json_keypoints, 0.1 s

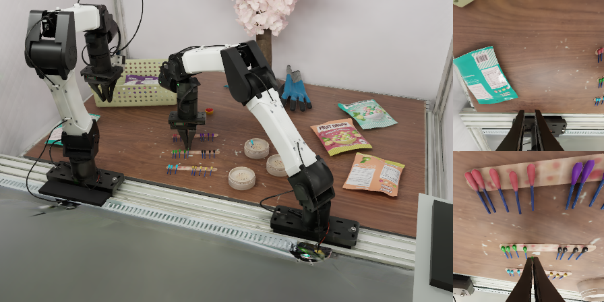R 207 94 32, -13 -2 -99, 30 -95 -2, 4. L 212 343 141, 4 0 -100, -1 -100 0, 15. Camera -916 -390 828, 79 26 -56, 31 -95 0
{"right": {"points": [222.9, 97.0, 150.6, 203.3, 105.9, 31.9, 210.6, 82.6, 31.5]}, "left": {"points": [207.2, 342.8, 261.3, 212.2, 325.3, 141.4, 212.5, 360.4, 141.5]}}

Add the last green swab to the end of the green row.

{"right": {"points": [225.1, 98.2, 134.0, 208.0, 104.0, 14.8, 215.0, 81.9, 15.0]}, "left": {"points": [207.3, 342.8, 261.4, 212.2, 324.7, 141.5, 212.5, 360.9, 141.5]}}
